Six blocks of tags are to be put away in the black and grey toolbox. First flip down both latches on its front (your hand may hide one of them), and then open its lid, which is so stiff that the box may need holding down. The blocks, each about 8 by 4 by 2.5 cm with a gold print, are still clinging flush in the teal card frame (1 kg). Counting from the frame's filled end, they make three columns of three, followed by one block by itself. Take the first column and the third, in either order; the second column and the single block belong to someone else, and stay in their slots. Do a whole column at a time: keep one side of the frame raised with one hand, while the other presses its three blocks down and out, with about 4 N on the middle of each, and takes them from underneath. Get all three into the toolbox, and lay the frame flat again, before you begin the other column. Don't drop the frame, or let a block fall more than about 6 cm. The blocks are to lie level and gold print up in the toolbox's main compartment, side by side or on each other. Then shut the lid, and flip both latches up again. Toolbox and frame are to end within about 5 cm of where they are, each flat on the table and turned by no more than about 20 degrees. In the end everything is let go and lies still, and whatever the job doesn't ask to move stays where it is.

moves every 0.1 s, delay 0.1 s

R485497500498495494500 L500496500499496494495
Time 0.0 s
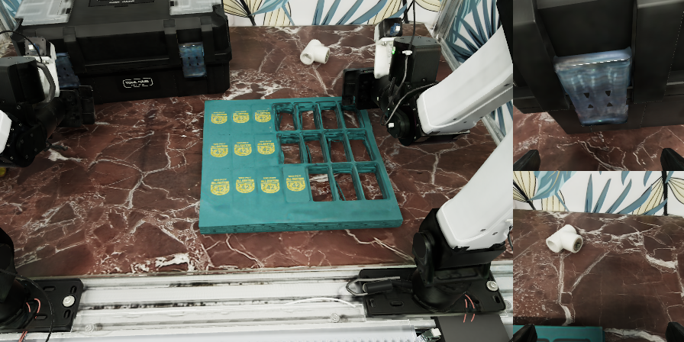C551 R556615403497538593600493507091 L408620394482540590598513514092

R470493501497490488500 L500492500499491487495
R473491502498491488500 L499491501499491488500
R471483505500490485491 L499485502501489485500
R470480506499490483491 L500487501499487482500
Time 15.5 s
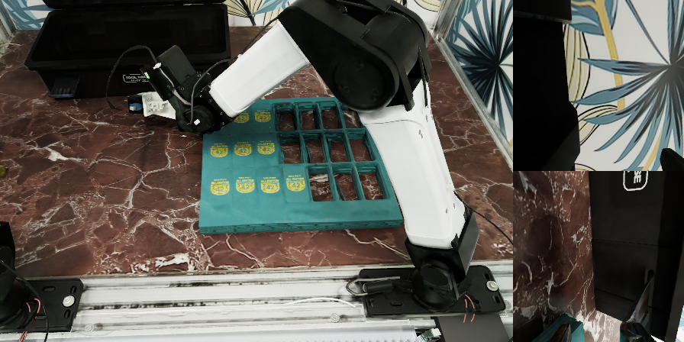C551 R469627400485552584497415552043 L417557457483502599500400502091

R511520491493500493500 L498521534
R511520491494500493500 L499524531497502500500
R511520491494500493500 L500528522496502500500
R511520492493500493500 L502536516494502501500
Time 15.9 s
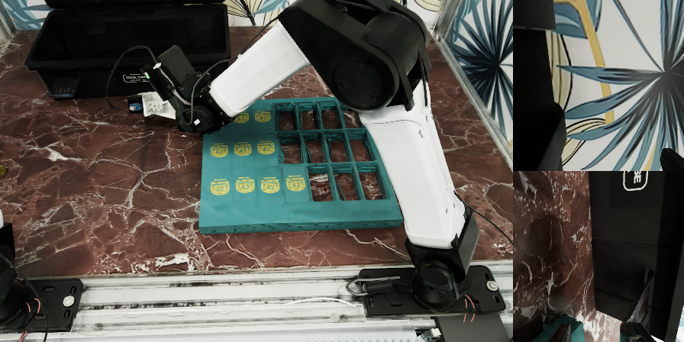C551 R469627400485552584497415552043 L415553465483496598500400496091

R510511493493500493500 L507547498488503503500
R509501495494500493500 L509548483485503505500
R508491496494500493500 L512550469481503507500
R512482488494500494500 L515543460480503508500
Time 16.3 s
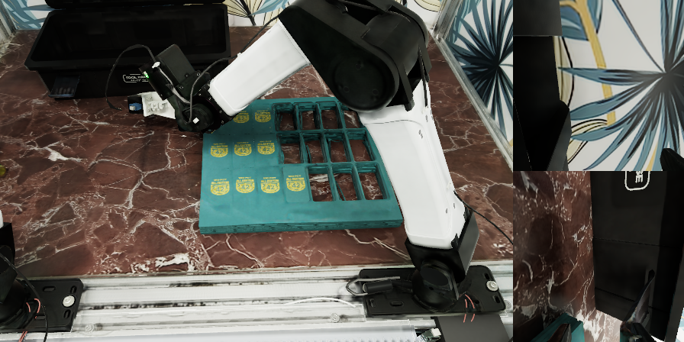C551 R469627400486553583495416553043 L415555463483499599502400499091

R515473480495500496500 L516536457481504509500
R517465474497500497500 L520541456479504510500
R520463473498505503500 L522554459476506511494
R521464471498510508500 L524560460474507513494
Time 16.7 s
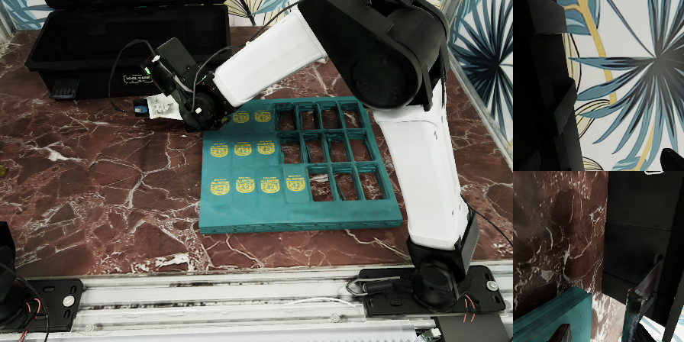C551 R474626395490560579488420559043 L418552449485505599508401506090

R520467474499512511500 L522564466474507513500
R520467483500517515500 L525570467473510515493
R509460498505515517500 L520567478476508512493
R509457503506518520500 L523570476474510513500
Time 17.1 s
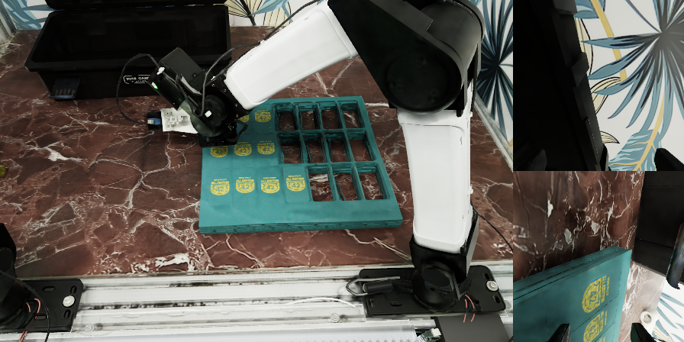C551 R483628385498569572492428569043 L423555438490514598518403516081

R504458506508515519500 L519564482477509511500
R510460505506519521506 L525568476475512513493
R514461505505522523506 L530569471474515515492
R509461507507518521507 L526566475476513513488
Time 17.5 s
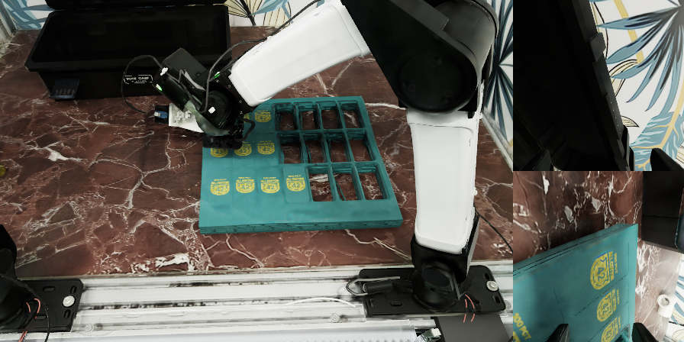C551 R487628383501572570504430572045 L427559434493522597526406523076

R510462506506520522500 L528567472475514514492
R512465505505521523500 L528570469474515515500
R507465506505517521500 L523567473476513513493
R509466506505519522500 L526568469475515514492
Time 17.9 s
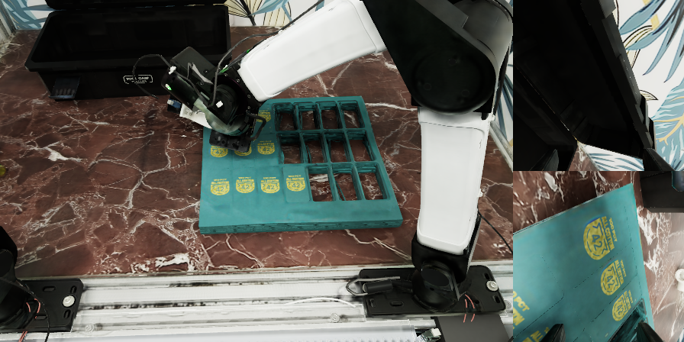C551 R494627380508575565525435572051 L435564428502533594540413529063

R510467505504521523500 L527569467474516516500
R506467506505517521506 L522566470476513514492
R508468505505519521506 L525568466475514515493
R510469504505521523500 L524569463474515516500
